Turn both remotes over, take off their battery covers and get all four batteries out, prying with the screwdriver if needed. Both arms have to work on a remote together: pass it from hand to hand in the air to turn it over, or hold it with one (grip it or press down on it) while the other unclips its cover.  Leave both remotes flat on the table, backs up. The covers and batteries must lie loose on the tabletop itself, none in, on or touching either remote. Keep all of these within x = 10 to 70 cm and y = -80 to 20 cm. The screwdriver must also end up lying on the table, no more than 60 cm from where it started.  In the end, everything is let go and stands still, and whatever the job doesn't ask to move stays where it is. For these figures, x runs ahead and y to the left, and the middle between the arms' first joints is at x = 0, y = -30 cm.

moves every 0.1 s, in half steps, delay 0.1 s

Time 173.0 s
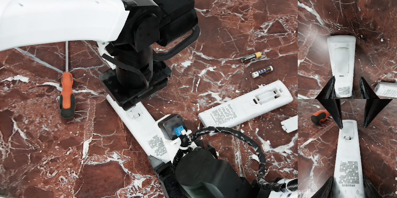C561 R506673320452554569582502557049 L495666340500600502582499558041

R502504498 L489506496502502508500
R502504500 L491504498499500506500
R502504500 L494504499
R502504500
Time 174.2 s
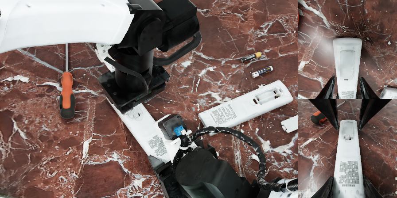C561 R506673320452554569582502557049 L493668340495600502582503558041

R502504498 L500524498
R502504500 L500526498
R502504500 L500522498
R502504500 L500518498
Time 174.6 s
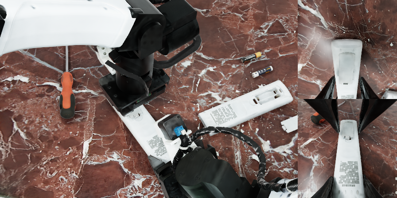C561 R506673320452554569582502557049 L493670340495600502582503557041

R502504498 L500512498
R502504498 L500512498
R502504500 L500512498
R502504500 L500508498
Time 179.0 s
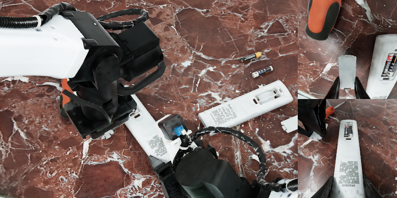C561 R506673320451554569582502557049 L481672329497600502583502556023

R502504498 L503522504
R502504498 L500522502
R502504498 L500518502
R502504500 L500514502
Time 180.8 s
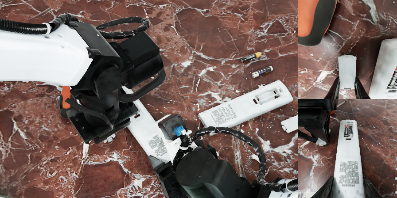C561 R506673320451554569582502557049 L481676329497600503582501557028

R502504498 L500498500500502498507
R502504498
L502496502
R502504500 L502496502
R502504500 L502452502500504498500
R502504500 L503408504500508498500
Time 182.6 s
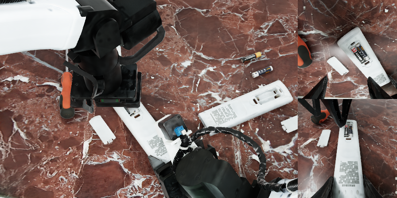C561 R506673320451554569582502557049 L484664336505600499599495488071

L514502522491558496500
L514502522491558496500
R502504498 L514502520491560494500
L512502518493560493500
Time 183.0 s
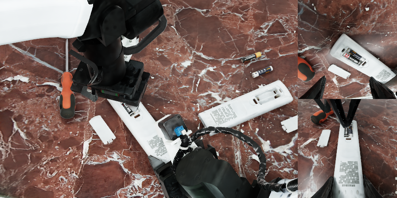C561 R506673320451554569582502557049 L486664339505600497593494464072

R502504500 L512502518493560493500
L514502520493558493500
L514502522491558494500
R502504498 L514502520491556494500
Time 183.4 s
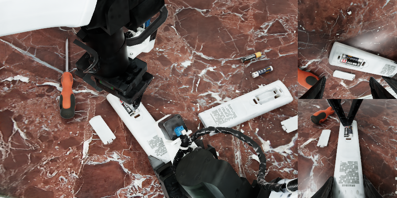C561 R506673320451554569582502557049 L487664342506600493579491440072

R502504498 L511502514493542495500
R502504500 L508508509493536495500
R502504500 L508512509493534495500
R502504500 L509516513493534495500
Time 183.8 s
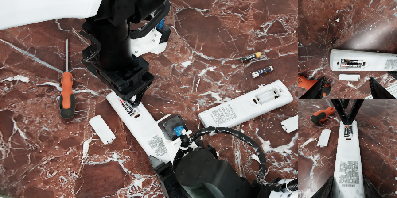C561 R506673320451554569582502557049 L487665344505599491564489424072

R502504498 L509514513493524497500
R502504500 L510508508493516497500
L507504507495508497500
L507502505495504497500
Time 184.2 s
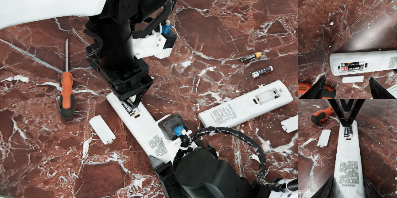C561 R506673320451554569582502557049 L488666345505599490557489419072

L507504503495500497500
R502504498 L507502505495500497500
L505502503
R502504498 L503502504
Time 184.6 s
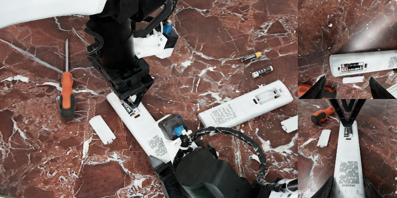C561 R506673320451554569582502557049 L488666345506599488556487418072

hold
hold
R502504500
R502504500
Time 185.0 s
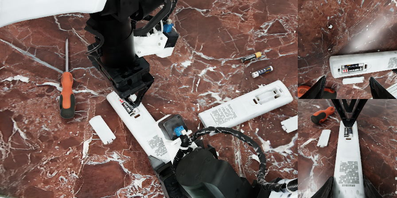C561 R506673320451554569582502557049 L488666345506599487556486418072

hold
R502504500
R502504500 L500518500498498500500
R502504500 L500532498496498501500
R502504498 L500536500
R502504498 L500536498
L499534496
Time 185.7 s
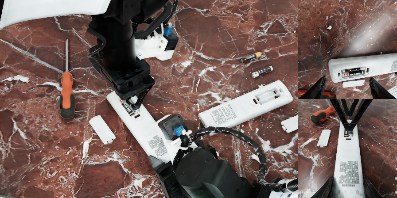C561 R506673320451554569582502557049 L488670345505599486557485419072

R502504500 L499526496
L500518498
L500512498
L499512496
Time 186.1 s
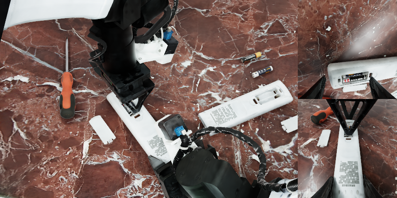C561 R506673320451554569582502557049 L489671345506599486557485419072

L499512494
R502504498 L502512487
R502504498 L505510483
R502504498 L507506484
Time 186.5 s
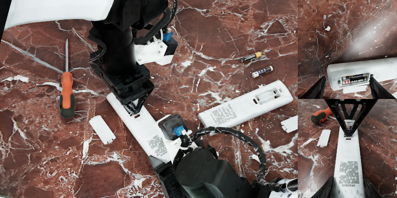C561 R506673320451554569582502557049 L488672345506599486557485419072

R502504500 L506504489
R502504500 L506504491
R502504500 L504510491
L504516491
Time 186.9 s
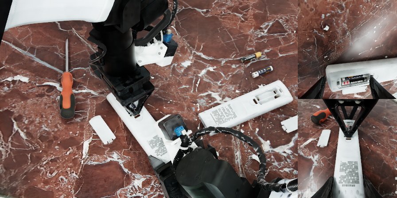C561 R506673320451554569582502557049 L489673344506599486557485419072

L503516493
L503510495
R502504498 L501510496
L501510496
L501510496
L501510494
R502504500 L501510494
L501510494
L499510494
L501510496
L499510496
R502504498 L501510496
L501510494
L501510494
R502504500 L501510494498500500492
L499510496498500500492
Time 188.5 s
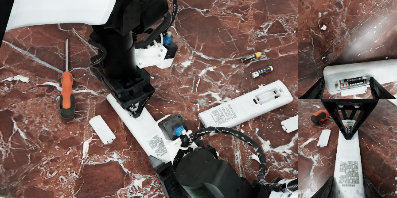C561 R507673320452554569582502557049 L488674344506599486557484420070

L501510494498500500484
L502510491498502500489
L502510491498502500490
L502510491498502500492
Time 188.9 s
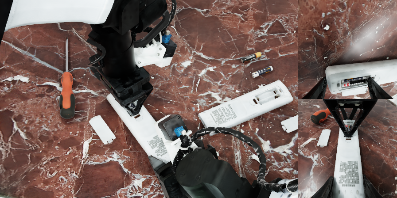C561 R507673320452554569582502557049 L488674345507599486558485420066

L502510491498502500492
L502510491
L502510491
L502510491
L502510491
L502510491
L502510491
L502510491
L502510491
L502510491
L502510491
L502510491
L502510491
L502510491
L499510496498502500507
L496510501
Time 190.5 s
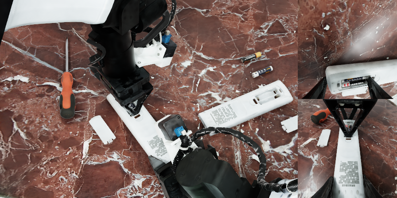C561 R507673320452554569582502557049 L488674345507599486558485420066

L496506501493502497500
L498502498489502496500
L500500498486502492500
L502498500484502489500
L504496499481502485500
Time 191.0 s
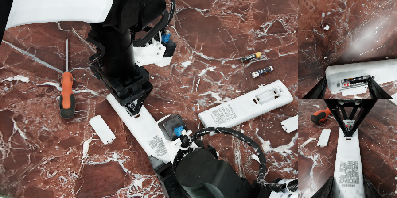C561 R507673320452554569582502557049 L488673345508598483558482420067

L504494499479502486500
L504492499479502486500
L504490499479502486500
L504490499480502483500
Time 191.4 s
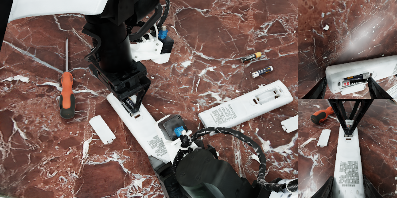C561 R507673320452554569582502557049 L488673345513596475557473422067

L504490499480502483500
L504490499480502483500
L504488499479500484500
L506490499483500487500
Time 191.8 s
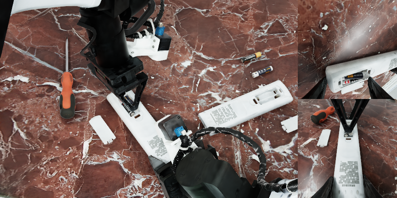C561 R507673320452554569582502557049 L488673345519593468555463425063

L505488495488502490507
L505482495495504493500
L506480497495502493500
L505480495495502493507
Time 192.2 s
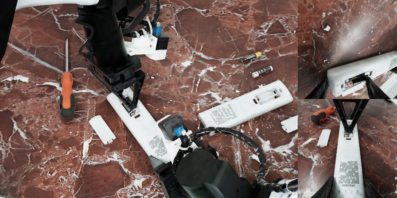C561 R507673320452554569582502557049 L488673345519592466555461426061

L505480495495502493500
L507482495495502495500
L507484493495502495507
L504488491495500497500
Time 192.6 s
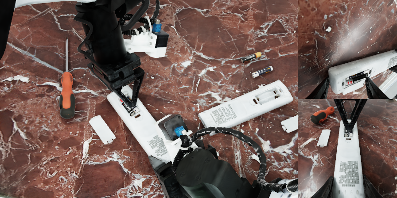C561 R507673320452554569583502556049 L488672346521592466554460426058

L502494491
L502496489
L502496489
L502496489
L502496489
L502496491
L502496491
L502496491
L502496491
L502496491
L502496491496500499523
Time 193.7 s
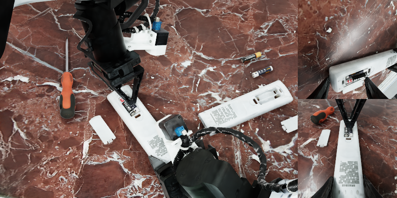C561 R507673320452554569583502556049 L488671346521591466554460426057

L500496492496500499523
L498500498500500502512
L494506509507502505500
L494506509507502505500
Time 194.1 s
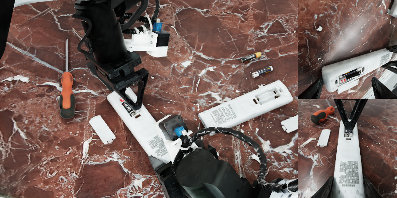C561 R507673320452554569582502557049 L489670344524589462553455428080

L494506509507502505500
L494506509505502505500
L494506509505502505500
L494504509505502503500
L496504509505500503500
L496504509
L496504509
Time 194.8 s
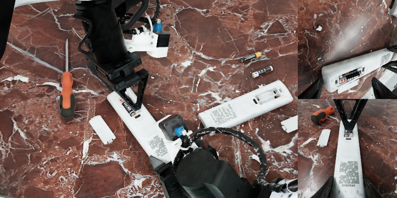C561 R507673320452554569582502557049 L489670344522590462553456428080

L496504509
L496504509
L498504511
L500504510
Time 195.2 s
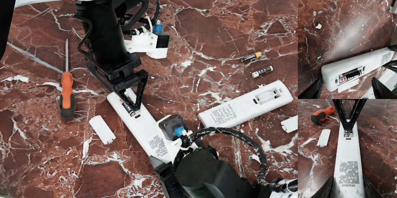C561 R507673320452554569582502557049 L489670344522590462553456427080

L500502510
L502502508
L502502508
L503502506
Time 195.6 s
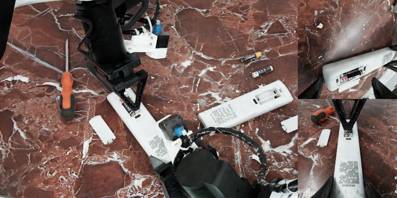C561 R507673320452554569582502557049 L488671344521590463553457427080

L503502504
hold
hold
hold
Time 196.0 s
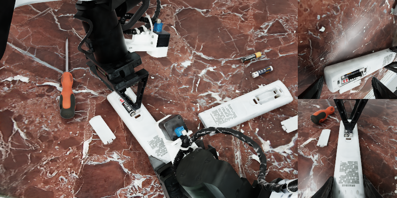C561 R507673320452554569582502557049 L489671345522591464553458427080

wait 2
L500500498512502510500
L500502498526502519500
L502500500537502525500
L505496505544500528500
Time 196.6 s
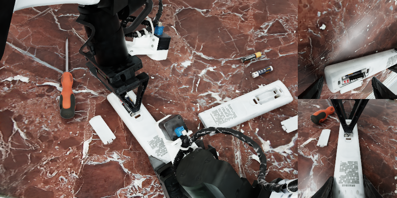C561 R507673320452554569582502557049 L489672343515594471554467422080

L501502514534498520500
L499508515521494512500
L497510515511494506500
L498506511507496503500
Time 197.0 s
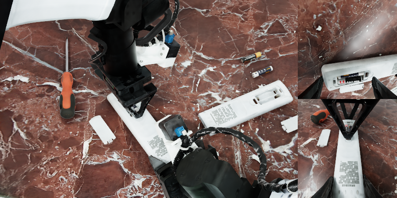C561 R507673320452554569582502557049 L489672344507598483556483419080

L500508508
L499512506
L499516504
L499518504
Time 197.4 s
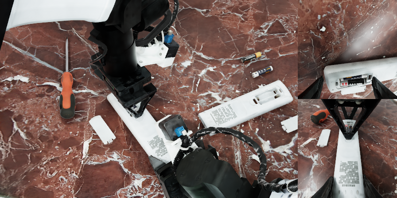C561 R507673320452554569582502557049 L489673344507599484556483419080

L499516506
L501512506
L501510506
L499510504
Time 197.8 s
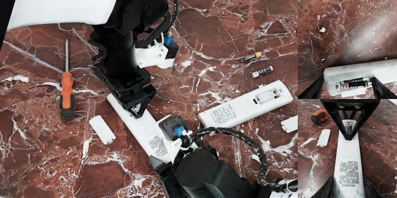C561 R507673320452554569582502557049 L489674344507599485556484419080

L498510502
L498510502
L498510502
L498508502
L498508502
L498508500
L498508500
L498508500
L498508500
L498506498
L498506498
L498506498
L498506498
L498506498498500502492
L498506498498500502492
L496506501500500502484
L494508501501500504484
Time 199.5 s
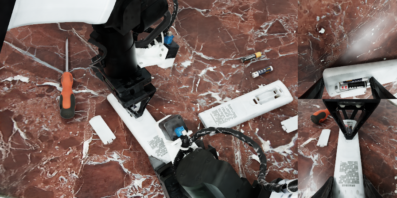C561 R507673320452554569582502557049 L489674345508598484557483420068

L496508499501500504487
L496508499501500504490
L496508499501502504492
L495508497501502504492
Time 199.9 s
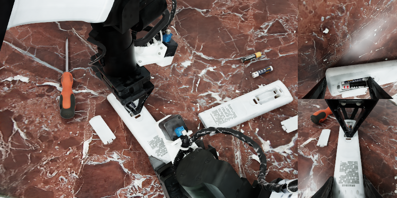C561 R507673320452554569582502557049 L489674345508598485557483420066

L495508497
L495508497
L495508497
L495508497
L495508497
L495508497
L495508497
L495508497
L495508497
L495508497
L495508497
L495508497
L495508497
L498506498496502501507
L498502498491500498500
L498500498487500494500
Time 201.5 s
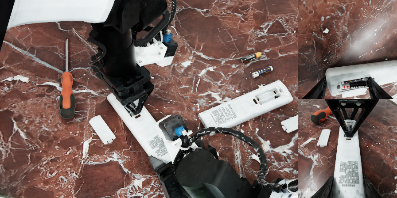C561 R507673320452554569582502557049 L489674345508598484557483420067

L500498498484502493500
L502496498484502489500
L502494498481502485500
L502492498481502485500
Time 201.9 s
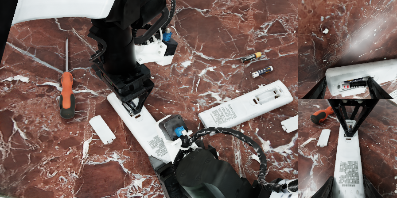C561 R507673320452554569582502557049 L489673345509597480557478421067

L502492500480502483500
L502492500482502483500
L502492500482502483500
L504492499482502483500
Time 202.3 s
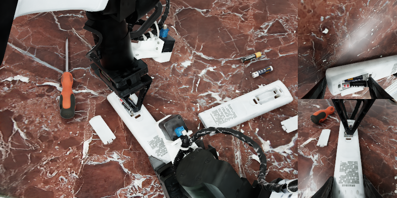C561 R507673320452554569582502557049 L489673345514595473557470423068

L502492500482502483500
L504492497485502485507
L504494497489502488500
L504494497492502491500
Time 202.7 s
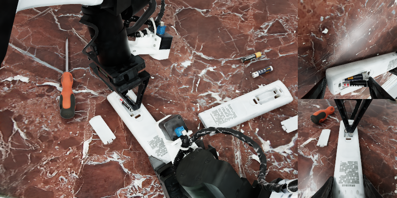C561 R507673320452554569582502557049 L489672345518593468556463425068

L504496497494502491500
L504496497494502491500
L504496497497502493500
L504496497497502494500
